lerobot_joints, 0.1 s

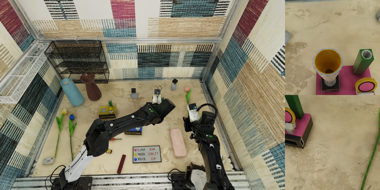R joints -15 52 28 -13 -22 -16, 297 -320 148, 80 16 -58, 20 -98 0, 31. L joints -61 135 122 -37 -45 -40, 390 -146 163, 83 -4 -56, -6 -100 -1, 68. Camera -116 -60 887, 62 -1 -78, -3 -100 -1
{"right_j1.pos": -14.7, "right_j2.pos": 51.9, "right_j3.pos": 27.9, "right_j4.pos": -12.8, "right_j5.pos": -22.2, "right_j6.pos": -15.6, "right_grip.pos": 34, "left_j1.pos": -60.8, "left_j2.pos": 135.1, "left_j3.pos": 121.8, "left_j4.pos": -37.0, "left_j5.pos": -45.4, "left_j6.pos": -40.1, "left_grip.pos": 74}

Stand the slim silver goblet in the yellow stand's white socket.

{"right_j1.pos": -14.7, "right_j2.pos": 51.9, "right_j3.pos": 27.9, "right_j4.pos": -12.8, "right_j5.pos": -22.2, "right_j6.pos": -15.6, "right_grip.pos": 35, "left_j1.pos": -60.9, "left_j2.pos": 135.2, "left_j3.pos": 123.5, "left_j4.pos": -37.3, "left_j5.pos": -49.1, "left_j6.pos": -41.6, "left_grip.pos": 73}
